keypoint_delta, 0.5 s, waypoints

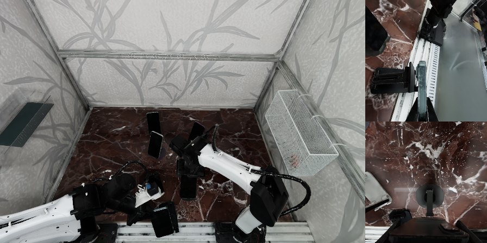R 47 751 326, -4 99 9, 100 4 -3, 71. L -88 717 154, 77 62 -15, 18 -44 -88, 8. Camera 886, 2 77 64, 100 -2 0

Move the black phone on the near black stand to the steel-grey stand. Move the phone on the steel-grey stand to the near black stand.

R499507502519504492493498493 L506495505505500521508491508
